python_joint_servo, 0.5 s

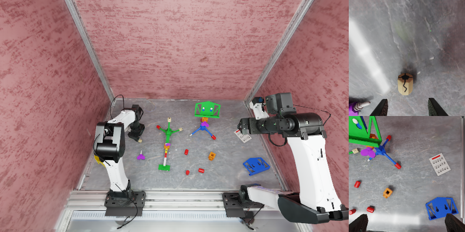R joints 6 70 100 -86 0 1, 245 -278 352, 54 4 -84, 8 -100 1, 92. L joints -3 111 78 -57 0 -75, 352 291 54, 1 0 -100, 95 -30 1, 48. Camera -120 75 863, 63 -2 -78, 0 -100 3
right.servo_j([0.105, 1.227, 1.740, -1.504, 0.002, 0.018])
right.gripper.move(0.092)
left.servo_j([-0.046, 1.933, 1.359, -0.988, 0.007, -1.301])
left.gripper.move(0.048)

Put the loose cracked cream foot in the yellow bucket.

left.servo_j([-0.050, 1.966, 1.288, -0.880, 0.004, -1.297])
